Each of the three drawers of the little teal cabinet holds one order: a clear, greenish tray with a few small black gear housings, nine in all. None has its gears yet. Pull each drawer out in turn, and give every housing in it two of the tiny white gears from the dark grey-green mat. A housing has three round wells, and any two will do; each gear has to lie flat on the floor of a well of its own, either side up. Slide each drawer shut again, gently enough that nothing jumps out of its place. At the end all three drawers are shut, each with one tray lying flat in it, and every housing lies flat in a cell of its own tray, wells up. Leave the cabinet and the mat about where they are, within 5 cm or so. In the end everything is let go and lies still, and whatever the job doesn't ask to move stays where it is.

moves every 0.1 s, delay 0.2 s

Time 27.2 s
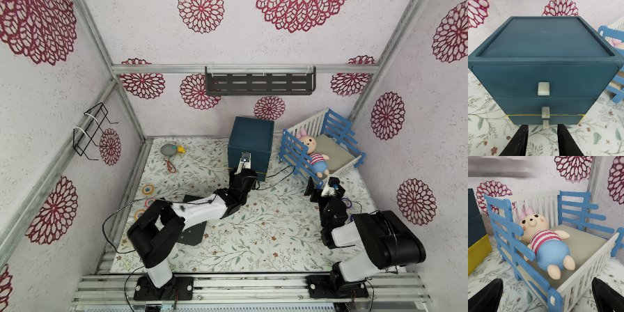C550 R589684374514504599599501486094 L509676383518534592598501481031

hold
hold
hold
L500497507
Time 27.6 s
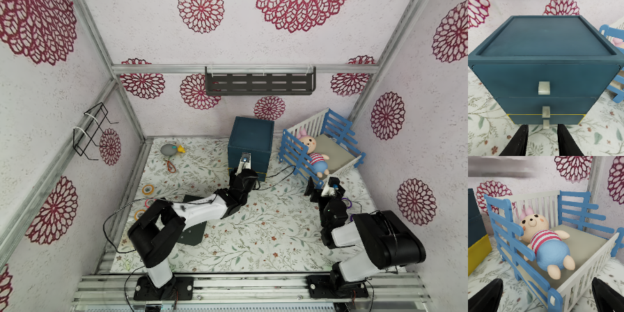C550 R589684374514504599599501486094 L509676383517534592598501481031

L501495513
L502494524501500499500
L503495531
L502499530
L503501525
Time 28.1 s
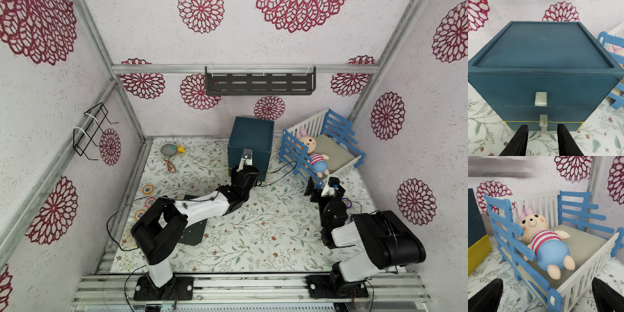C550 R589684374514504599599501486094 L510674387517533593598499482031

L503502515500503502500
L503502510500503502500
L502502506500502502500
L501500504
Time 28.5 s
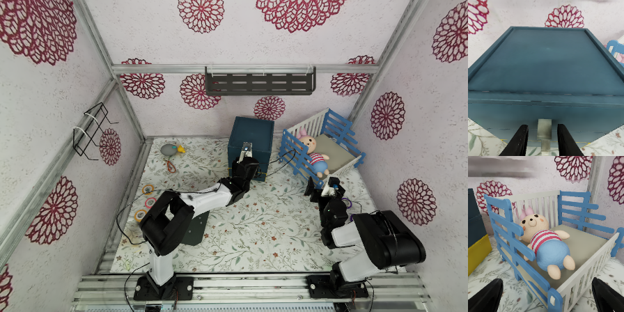C550 R589684374514504599599501486094 L511674395516532593599499483031

L500500503
L499500502
L499500502
hold
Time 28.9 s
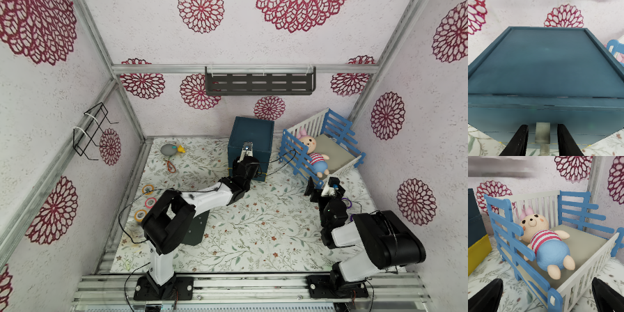C550 R589684374514504599599501486094 L511674396516532593599499483031

hold
hold
hold
hold
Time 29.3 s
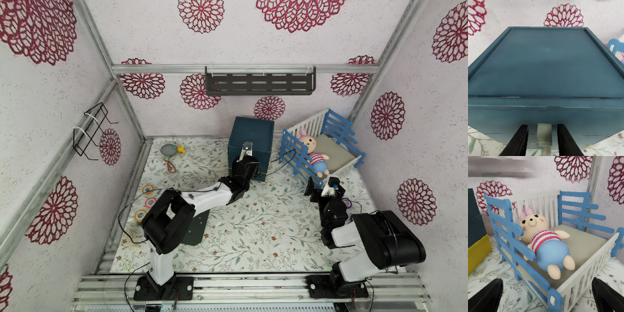C550 R589684374514504599599501486094 L511674396517532593598500482031

hold
hold
hold
L500500499500500500495
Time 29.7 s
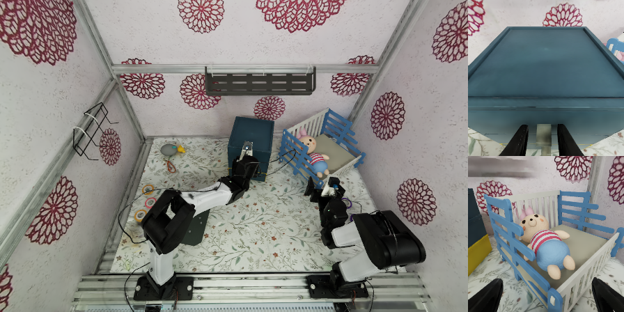C550 R589684374514504599599501486094 L511674396517533593598501481031

L501501499500500500495
L501501498500500500490
L501501498500500500490
L502501498500500500490
L502501498500500500491
